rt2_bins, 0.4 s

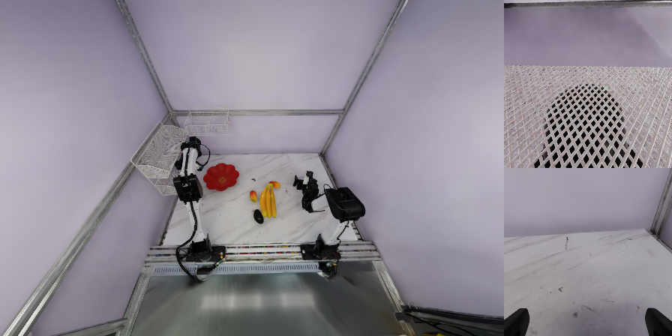R 426 -295 93, 98 -11 -19, -11 -99 0, 94. L 468 517 188, 4 78 -63, -100 4 -2, 48. Camera -135 64 872, 64 -1 -77, -2 -100 0

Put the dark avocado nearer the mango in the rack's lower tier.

0 128 128 128 128 128 128 0 128 128 128 128 128 127 245
